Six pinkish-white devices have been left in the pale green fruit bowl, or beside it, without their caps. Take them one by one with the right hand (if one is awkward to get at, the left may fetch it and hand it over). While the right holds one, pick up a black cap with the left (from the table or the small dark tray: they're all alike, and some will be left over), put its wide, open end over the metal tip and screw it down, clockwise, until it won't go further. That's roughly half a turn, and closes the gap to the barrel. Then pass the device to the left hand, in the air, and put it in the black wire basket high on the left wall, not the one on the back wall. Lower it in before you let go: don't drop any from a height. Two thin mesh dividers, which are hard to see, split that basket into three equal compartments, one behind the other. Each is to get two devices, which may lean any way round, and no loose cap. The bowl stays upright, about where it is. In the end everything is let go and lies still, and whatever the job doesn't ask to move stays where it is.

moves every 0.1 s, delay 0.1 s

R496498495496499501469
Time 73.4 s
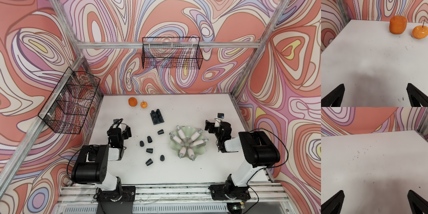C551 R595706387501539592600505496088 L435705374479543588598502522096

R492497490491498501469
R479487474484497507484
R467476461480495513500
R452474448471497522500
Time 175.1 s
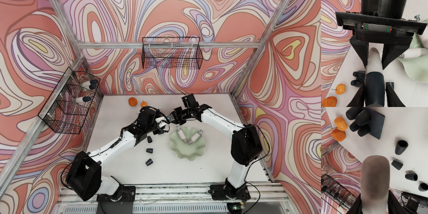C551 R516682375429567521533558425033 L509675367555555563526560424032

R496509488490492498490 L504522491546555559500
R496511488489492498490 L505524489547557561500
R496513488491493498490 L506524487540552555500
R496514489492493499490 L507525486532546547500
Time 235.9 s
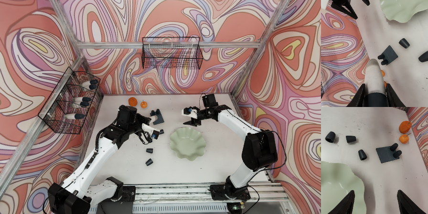C551 R542680373428565526513476596063 L485658355543561567481578440032

R538497507491551500500 L435478473482437468490
R537495508494552504500 L436477473486437467490
R537493508497551508500 L435476474491437465490
R537491509499551511500 L436476473495438464490
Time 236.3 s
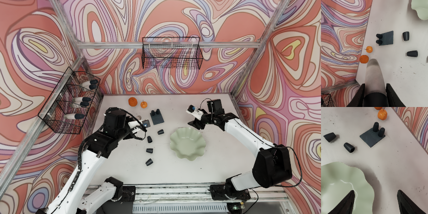C551 R551679372446568549555485582063 L467648348518561577542566438032

R536490509502549514500 L437476473500438463490
R535489508504547516500 L437475473504439462490
R530492506505540515500 L438474473509440462490
R526494505505534513500 L438474473513440462490
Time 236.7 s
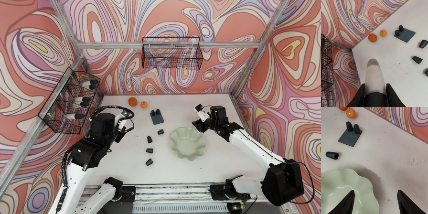C551 R560679370462564567584494553063 L449638341492556583588543479032

R519495507504524509500 L442477478516441465490
R514496507504516506500 L443480483517441467490
R510495508504511503500 L442482487520442470490
R508495507505508502500 L441481487522442472490
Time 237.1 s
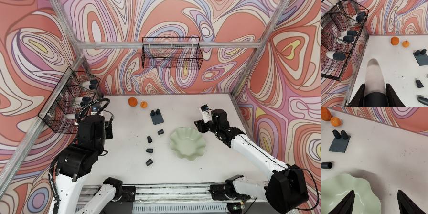C551 R563679370469562572592500539063 L433629336464549579593509537032

R507494506505506501500 L437483495523443479490
R506494506505505501500 L434483503522444485490
R506494506505505500500 L435495514513450492490
R505495505504504500500 L439504522505457496490
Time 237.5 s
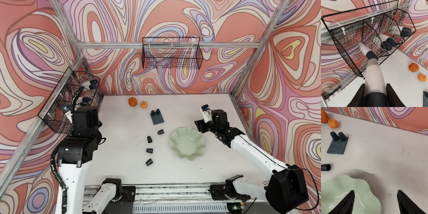C551 R564679371471561574593501536063 L414625337433546558558484580032

R503496504503503500500 L454507517501470499490
R502498502 L467506508500480500490
L483499497501489502490
L491491490503492503490
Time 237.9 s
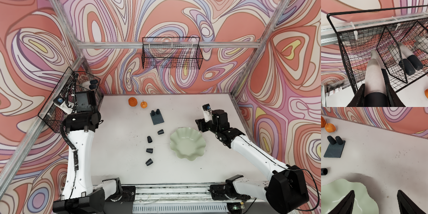C551 R565678372473559576594500534063 L402631344423551539537486592032

L495492492503495503490
L496495492501495503490
L496497493500496503490
L496497492500496503490
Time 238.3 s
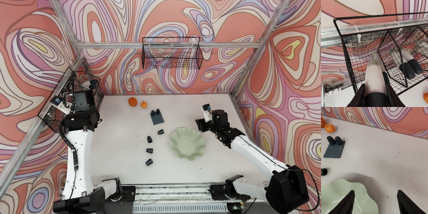C551 R565678372473559576594499534063 L402629344422549538535484592032

L497497493500497503490
L498498495
L499499496
L500501498
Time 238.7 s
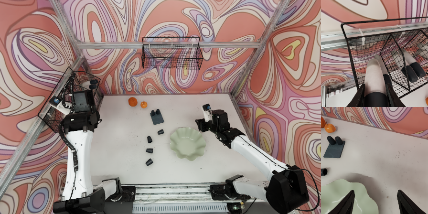C551 R565678372473559576594499534063 L401628342420547536533484593032

L500503500
L501504501
L501504501
L501503501
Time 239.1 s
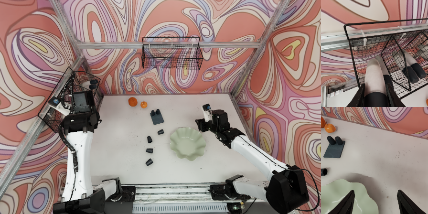C551 R565678372473559576594499534063 L401628342419547536533485593032

L500502501
hold
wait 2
L496508501500494497490
L492515501499488494490
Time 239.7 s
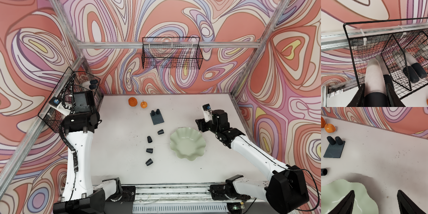C551 R565678372473559576594499534063 L400629342419548535531484594032

L486524506498482491490
L481528508498478490490
L483527506498479490490
L487525502499482489490
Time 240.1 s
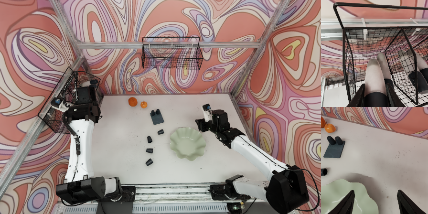C551 R565678372473559576594499534063 L396638347420556521514485598032

L490519499499486491490
L492515498499488492490
L495510498498493494490
L498506498498497496490
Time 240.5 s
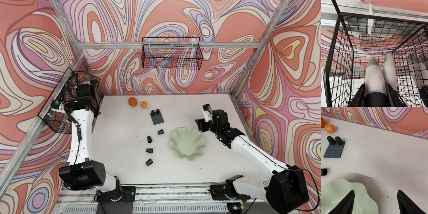C551 R565678372473559576594499534063 L393642348421560511501484599032

L500501497499499498514
L499499496499499500514
L499499496499499500512
L499500496
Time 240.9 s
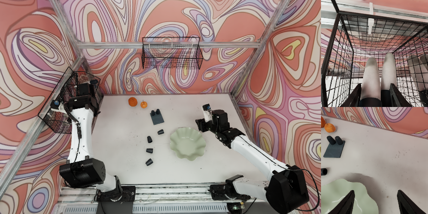C551 R565678372473559576594499534063 L393642349421560511501483599045

L506491495498504503500
L513483493498510507500
L530474493499523509500
L546469494499534509500
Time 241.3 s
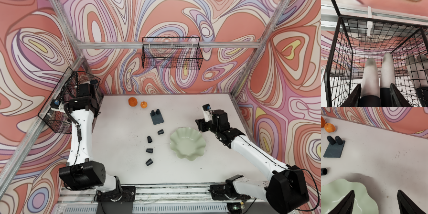C551 R565678372473559576594499534063 L396639348420557518509482598045

L561467494501546511500
L571471496501555511500
L578487508499562513500
L581496522498565515500
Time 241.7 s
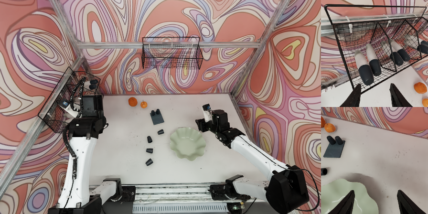C551 R565678372473559576594499534063 L416628343434545560557479579045

L577515540495563519520
L574525551495560522520
L567539556494553523511
L564542555495549522500
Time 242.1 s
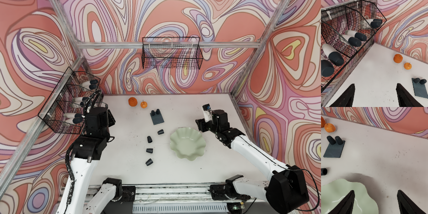C551 R565678372473559576594499534063 L437641355470544585594500533064

L547527540499536515500
L532512526501524509500
L520497514504515504500
L513488508506509501500
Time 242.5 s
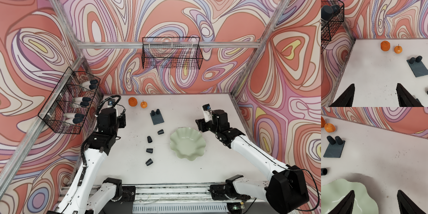C551 R565678372473559576594499534063 L444650362483546587599511513064

L511491505504507500500
L509494504503506500500
L509496503502506499500
L509496503502505499500
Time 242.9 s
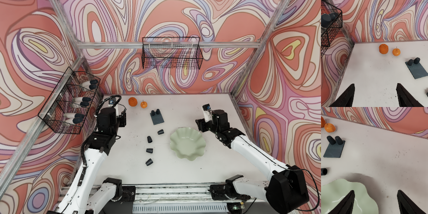C551 R565678372473559576594499534063 L445648363486544589599512510064

L507497502502504499500
L505498501
L503499500
hold
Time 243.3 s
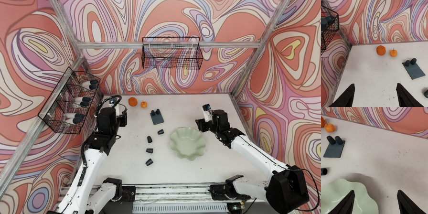C551 R565678372473559576594499534063 L447648364489543590599511507064

hold
hold
hold
hold
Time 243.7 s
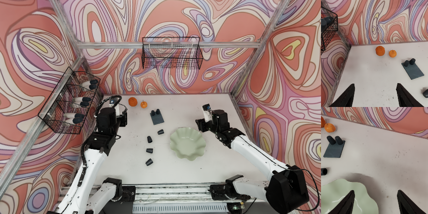C551 R565678372473559576594499534063 L447647364489543590599510507064

hold
hold
hold
hold
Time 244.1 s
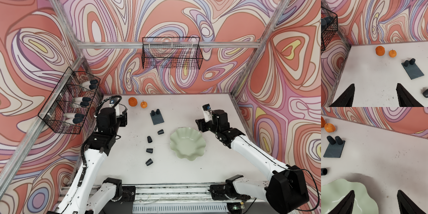C551 R565678372473559576594499534063 L447647364489543590599510507064

hold
hold
hold
hold
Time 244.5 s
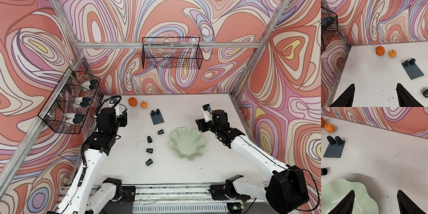C551 R565678372473559576594499534063 L447647364489543590599510507064

hold
hold
hold
hold
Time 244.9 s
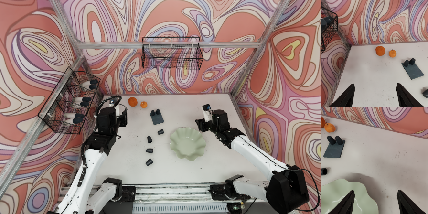C551 R565678372473559576594499534063 L447647364489543590599510507064

done
